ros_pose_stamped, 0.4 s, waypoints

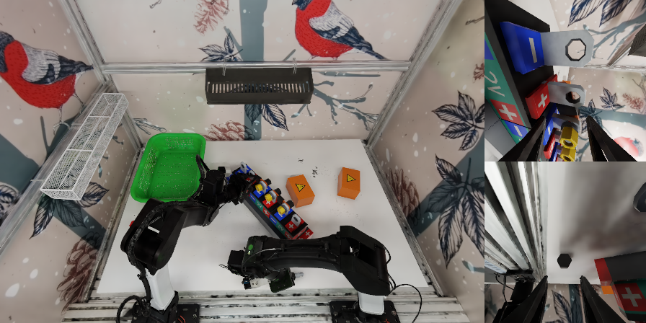R 105 -69 58, 10 -45 -89, 98 22 0, 42. L 408 28 136, 56 -78 -28, 16 -23 96, 54. Camera -111 72 887, 64 -1 -77, -2 -100 0
right_pose: {position: {x: 0.1046, y: -0.0692, z: 0.0582}, orientation: {x: 0.607, y: 0.759, z: -0.146, w: 0.185}}
right_gripper: {position: 0.0420}
left_pose: {position: {x: 0.4083, y: 0.0279, z: 0.1360}, orientation: {x: 0.762, y: 0.241, z: 0.184, w: 0.573}}
left_gripper: {position: 0.0540}

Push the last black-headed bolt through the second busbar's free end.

right_pose: {position: {x: 0.1045, y: -0.0691, z: 0.0582}, orientation: {x: 0.607, y: 0.759, z: -0.146, w: 0.185}}
right_gripper: {position: 0.0417}
left_pose: {position: {x: 0.4255, y: 0.0021, z: 0.1368}, orientation: {x: 0.755, y: 0.253, z: 0.194, w: 0.573}}
left_gripper: {position: 0.0542}
